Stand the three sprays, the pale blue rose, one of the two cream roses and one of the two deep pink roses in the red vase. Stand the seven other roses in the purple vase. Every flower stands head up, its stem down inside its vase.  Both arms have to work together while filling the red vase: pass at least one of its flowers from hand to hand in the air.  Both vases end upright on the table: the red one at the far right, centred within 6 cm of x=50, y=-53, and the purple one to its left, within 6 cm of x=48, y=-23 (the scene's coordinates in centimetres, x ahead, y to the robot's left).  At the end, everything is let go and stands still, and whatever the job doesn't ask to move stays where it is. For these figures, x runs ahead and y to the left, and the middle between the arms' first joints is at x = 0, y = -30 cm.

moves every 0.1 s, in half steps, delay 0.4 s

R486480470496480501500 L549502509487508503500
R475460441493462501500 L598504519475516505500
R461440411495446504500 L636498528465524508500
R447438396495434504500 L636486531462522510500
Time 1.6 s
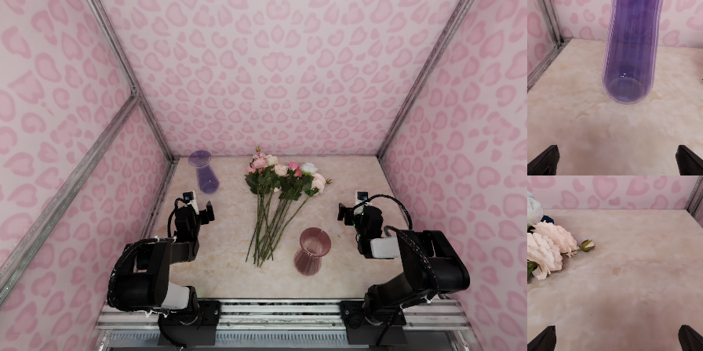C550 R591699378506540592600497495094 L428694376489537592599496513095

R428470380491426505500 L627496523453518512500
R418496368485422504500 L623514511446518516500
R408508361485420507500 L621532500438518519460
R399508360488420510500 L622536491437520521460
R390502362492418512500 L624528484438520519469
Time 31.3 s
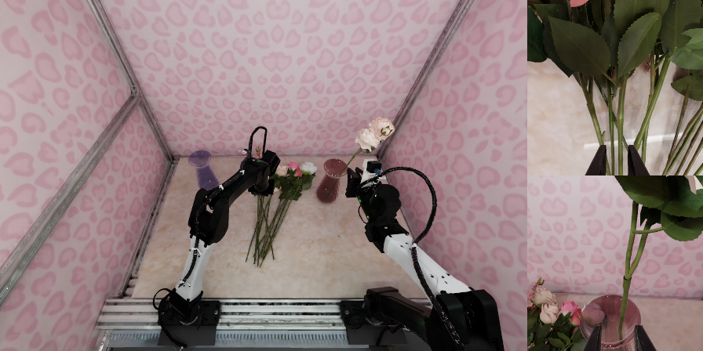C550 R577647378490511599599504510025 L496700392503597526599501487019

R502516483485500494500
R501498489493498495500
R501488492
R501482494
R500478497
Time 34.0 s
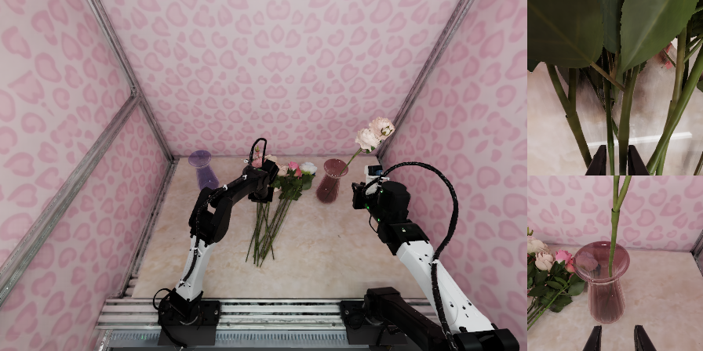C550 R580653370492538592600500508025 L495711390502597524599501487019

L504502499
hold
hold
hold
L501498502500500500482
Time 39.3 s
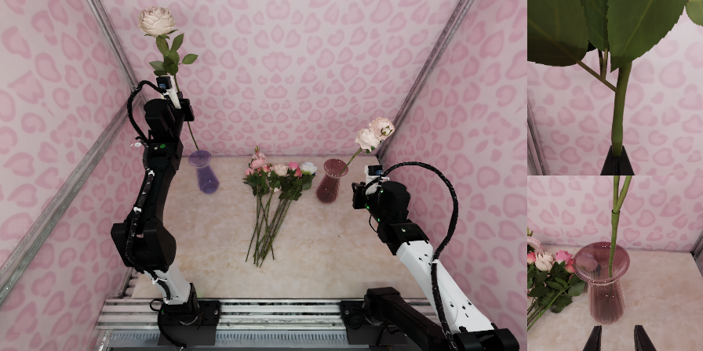C550 R580653370492537592600500508025 L429593420496487599600501504002

L499516506
L499516506
L499516506
L499516506
L499514506
L499514506
L499514506
L499514506
L499514506
L499514506
L499512506
L501512504
L501510504
L500508503
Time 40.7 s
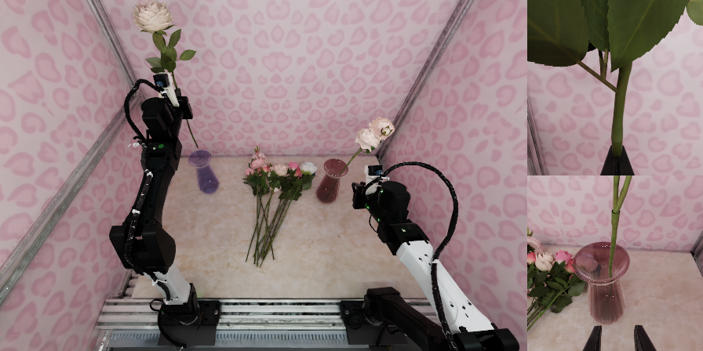C550 R580653370492537592600500508025 L429590419496484599600501504002

hold
hold
hold
L500532503497498500499
L499564506
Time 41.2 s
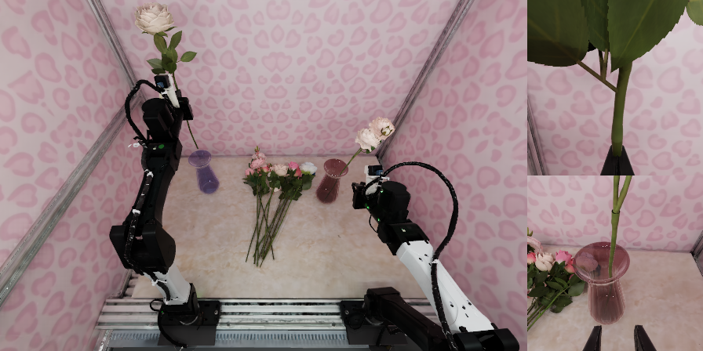C550 R580653370492537592600500508025 L429591419496485599600501504002

L498594504496498501499
L499584496503498500499
L499560486513500500499
L496542480520500499499
L495532478522498498499
L493532482523498497499
L496534488522498495499
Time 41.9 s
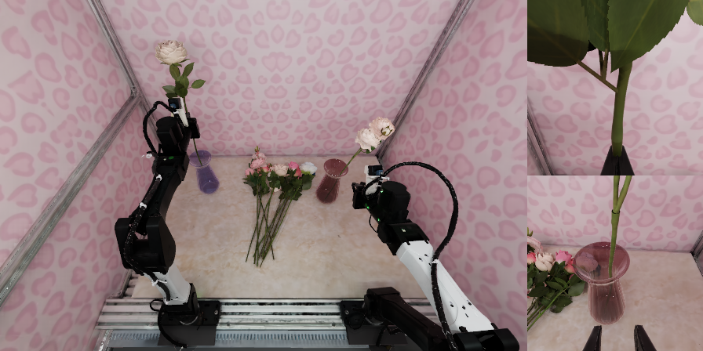C550 R580653370492537592600500508025 L429619423496501600600501504002

L496544493519498495499
L496556498515498493499
L495576504511498494499
L495566507511498494499
L495544504512498496499
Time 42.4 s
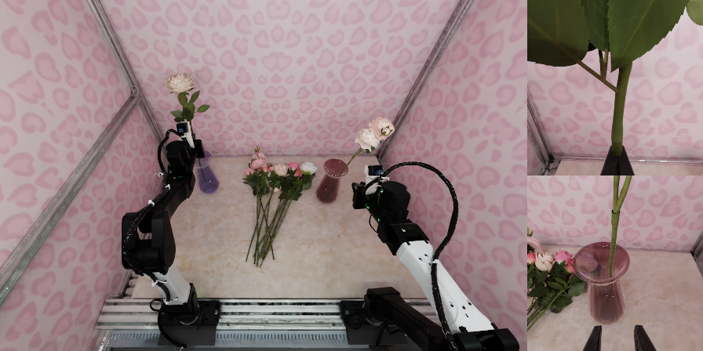C550 R580653370492537592600500508025 L429641420496501600600500504002

L497504503516498497499
L496494501512498498499
L497496503507498496525
L497498503506498498525
L497498503505498496517
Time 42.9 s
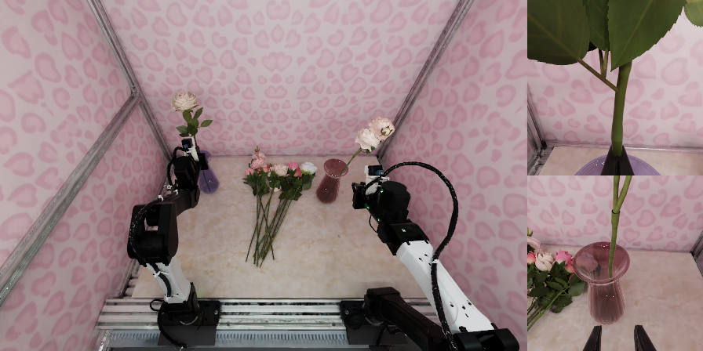C550 R580653370492537592600500508025 L429655420496501600600498504002

L497500503
L497504503
hold
R467518519481508502500
R435536537463514505500
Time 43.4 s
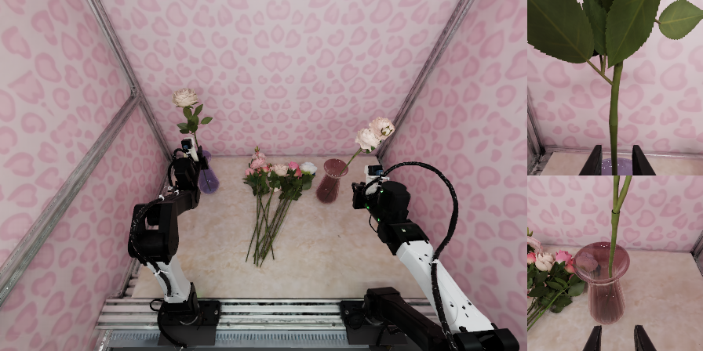C550 R580653370492537592600500508025 L428654420496498600600497504026

R401554547447524507500 L500490462
R402576538438534506500 L502482423
R411594521436544503500 L504466388
R415598513436548501500 L505448377501500502500
R416612504433548500493 L509458374487502503500
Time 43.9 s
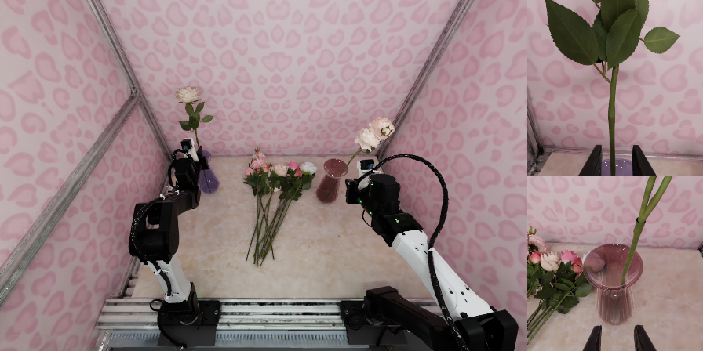C550 R569655377491548587600503508025 L428656420495498600600496504026

R418622497432548499493 L510488373468502502500
R429634486432548499495 L515528372451502504500
R431642476431546497500 L516562371440504502500
R438648468430544500500 L516588368433504503500
R435648465430540506500 L518602364430504506500
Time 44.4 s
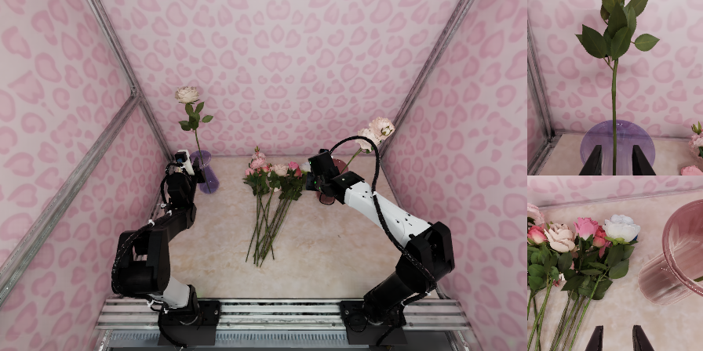C550 R543671387502577563599507487019 L429649396495500600600496505026

R466608455446530503500 L516588402444504504500
R493562447460518499500 L509572441460504504500
R511522444474510493500 L507558474470504504500
R510502458482506494500 L507544484480504504500
R509504464487502493500 L506526488487504503500
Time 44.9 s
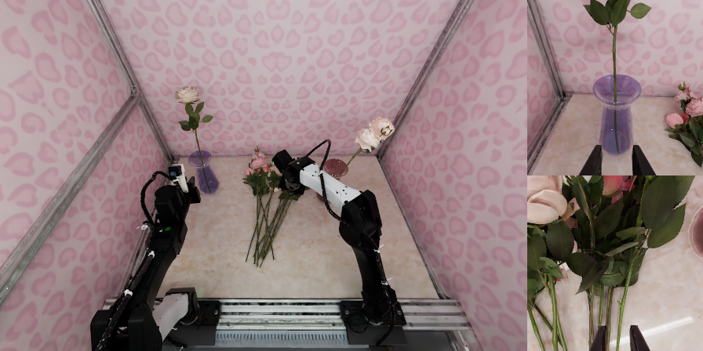C550 R527694392509593535593505465018 L431653374495523597600497505026

R511510466487500493500 L507516489493502504500
R510514468488500492500 L506510492494502502500
R510512474491500492500 L505502493
R509510482492500494500 L502496496
R507508489496500495500 L499492498
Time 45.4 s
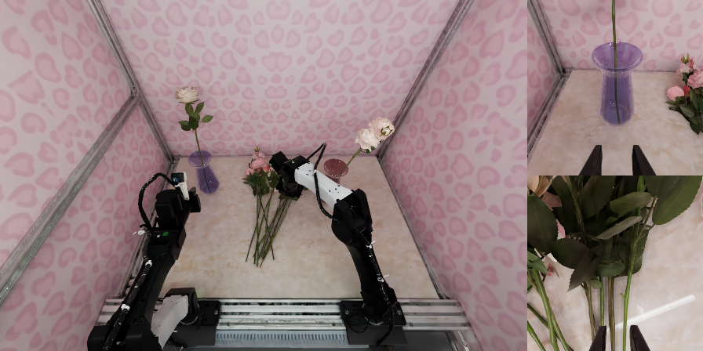C550 R526697388509596525591502458018 L431660370496536593600499505026

R507506496 L500492500
R504504499 L498492501
R501500504 L498494501
R499494508 L500494503
R499494508 L500494503
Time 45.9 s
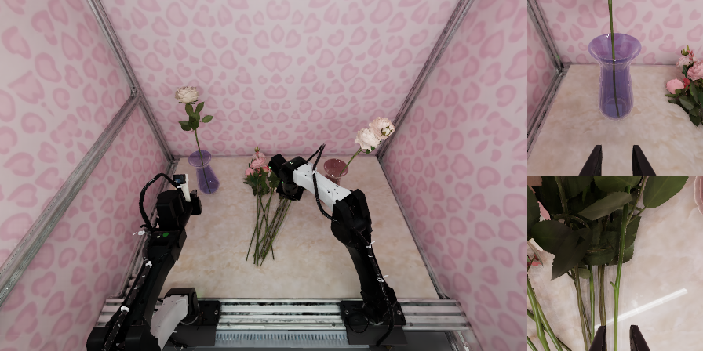C550 R526699385511597521591498458018 L432662369496538592600499504026

R499494506 L500494503
R499494506 L500494503
R501494504 L501494502
R501494504 L501494502
R501494504 L501494502
R500494503 L498494501
R500496503 L498494501
R500496503 L498496501
R500496503 L498494501
R500496500 L498496501
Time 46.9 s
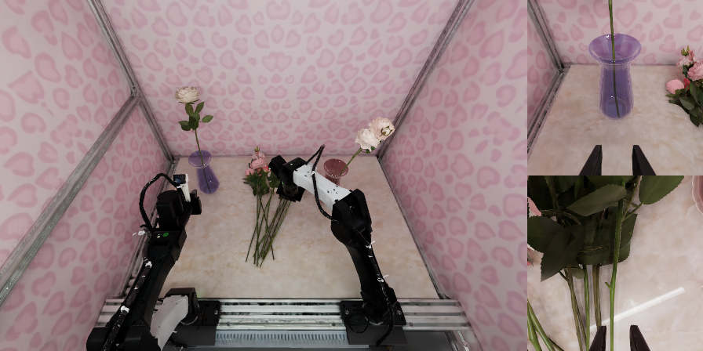C550 R527700385513597521591497458018 L432661369496538592600500504026

R500496500 L498496501
R498518501 L501496502
R498536501 L501496502
R500550500 L501496502
R502552499 L498496501
R500540500498502501500 L501496502
R500536500
R502536499
R502540496
R503540495
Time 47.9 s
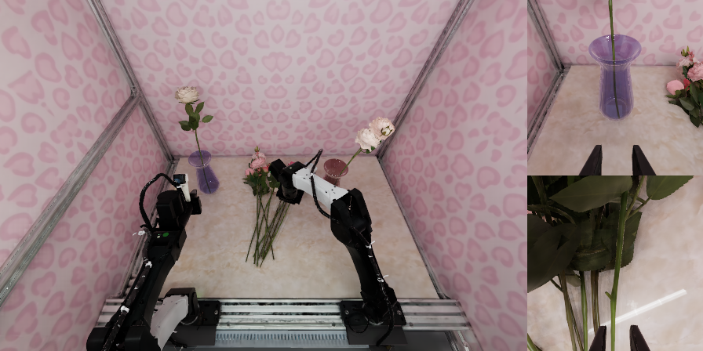C550 R527705385512597521591498458018 L432661369496538592600500504026

R503542495
R506544492
R506544492493502498500
R506538492493502498500
R506534492493502498500
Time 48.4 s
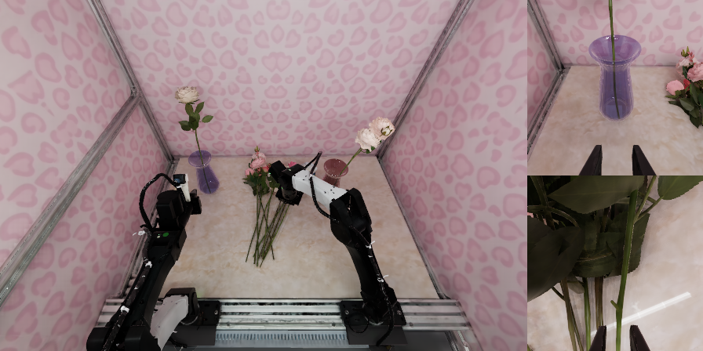C550 R526707386511597523591500458018 L432661369496538592600500504026

R507534489493502498500
R507534489493502498500
R508532488492502496500
R508528491493502498500
R506526492493502498500
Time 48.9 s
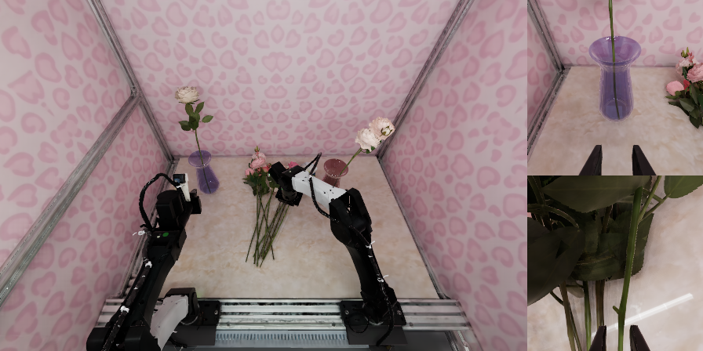C550 R526709386511597524591500458018 L432661369496538593600500504026

R504526492493502498500
R501520494
R501512494
R500504497
hold
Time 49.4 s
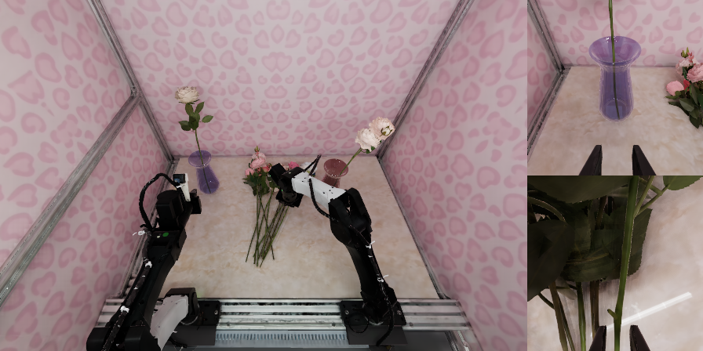C550 R526711385512597522591499458018 L432661369496538593600500504026

hold
R499498498500498500482
R499498498500498500482
R499498498500498500495
hold
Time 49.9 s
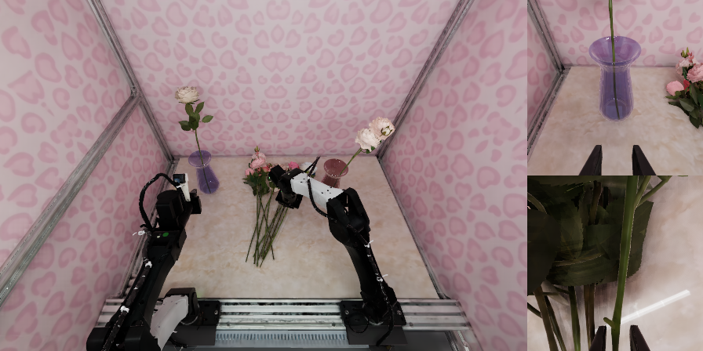C550 R526713385512597521590498457018 L432661369496538593600500504026

hold
hold
R501466502506500498500
R502436506510500497500
R503400510516500495500
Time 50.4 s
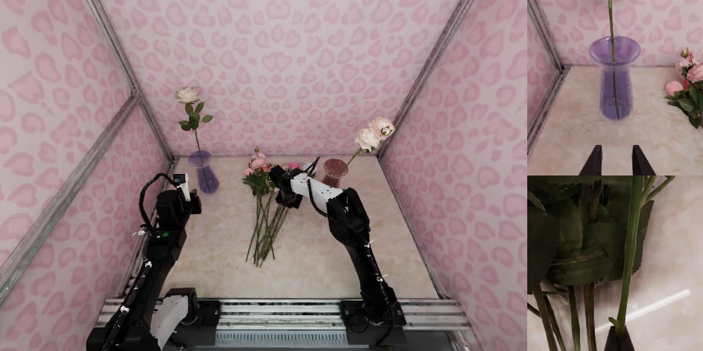C550 R526713385512597520590498457001 L432661369496538593600500504026

R501366514525498493500
R500322518542492489500
R500290516554486484500
R501272514562484481500
R502268519566482480500
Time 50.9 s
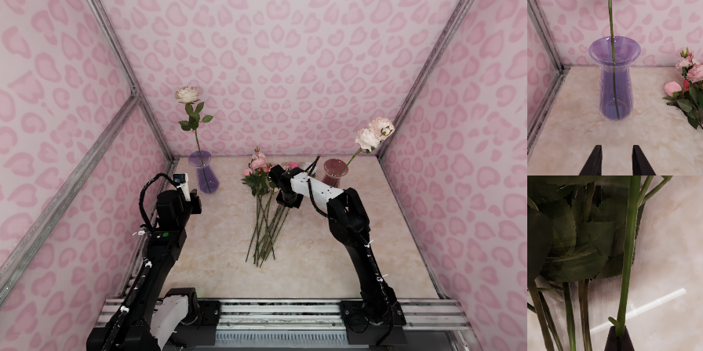C550 R527711385514597520590496457001 L432661369496538593600500504026

R515274519569480480500
R527282514569478480500
R542284510570478484500
R550286508570476487500
R555288507571474492500
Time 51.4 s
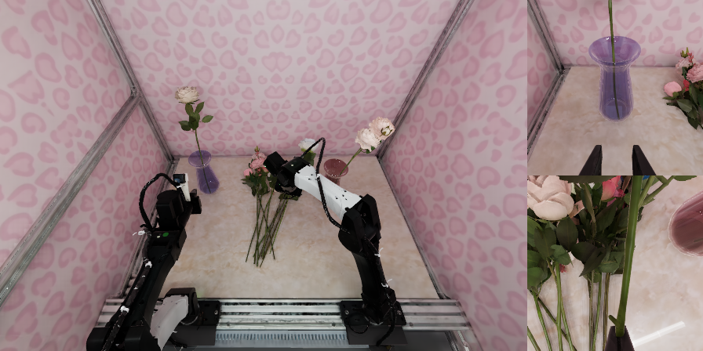C550 R526676386519585550595498467000 L432661369496538593600500504026

R556288509573474495500
R559288509574474499500
R563284511575476501500
R558280507577476502500
R548278499576472505500
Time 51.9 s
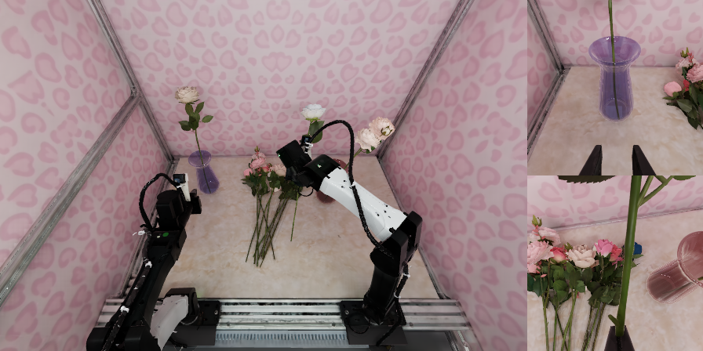C550 R534644384510562578599500487001 L432661369496538593600500504026

R541278490575472503500
R540276483575474503500
R542276479577478502500
R544272475578482501500
R564314512567486503500
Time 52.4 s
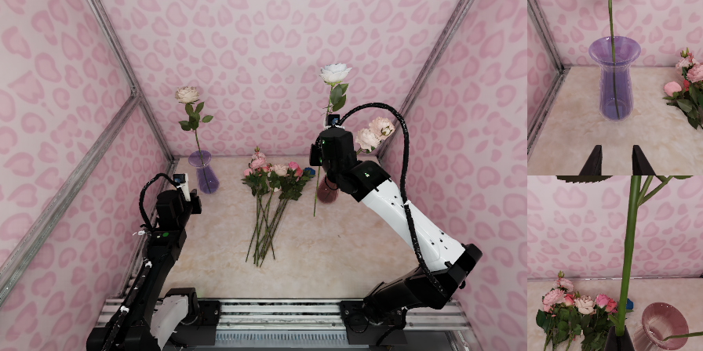C550 R547613385498530595600501502001 L432661369496538593600500504026

R583356546553490505500
R589406572539492507500
R571446587529488504500
R540472571524484504500
R525474547527484504500
